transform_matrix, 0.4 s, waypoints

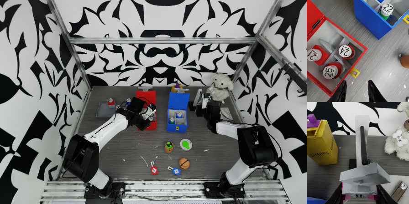R 470 -252 121, 90 5 -44, 5 -100 0, 44. L 328 103 131, 35 -38 -86, -76 -65 -2, 32. Camera -128 72 892, 63 -1 -78, -1 -100 1
right matrix: 0.442 0.054 0.895 0.470 0.024 -0.999 0.049 -0.252 0.897 0.000 -0.443 0.121; gripper: 0.044
left matrix: 0.556 -0.756 0.346 0.328 -0.655 -0.654 -0.378 0.103 0.512 -0.017 -0.859 0.131; gripper: 0.032

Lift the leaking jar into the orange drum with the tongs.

right matrix: 0.459 0.056 0.886 0.482 0.025 -0.998 0.050 -0.252 0.888 -0.001 -0.460 0.117; gripper: 0.038
left matrix: 0.556 -0.756 0.346 0.329 -0.655 -0.654 -0.378 0.103 0.512 -0.017 -0.859 0.131
